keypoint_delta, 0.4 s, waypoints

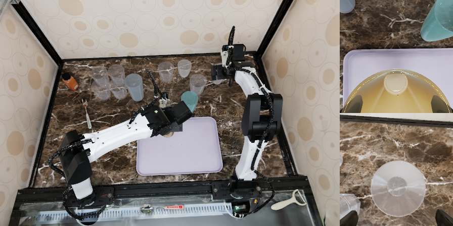R 244 819 643, -6 81 59, 99 -1 12, 93. L -25 779 360, 2 87 49, 100 -3 1, 81. Camera 942, -1 89 46, 100 1 0

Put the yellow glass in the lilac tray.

R502484507500490511491491512 L498505499454502501536497501
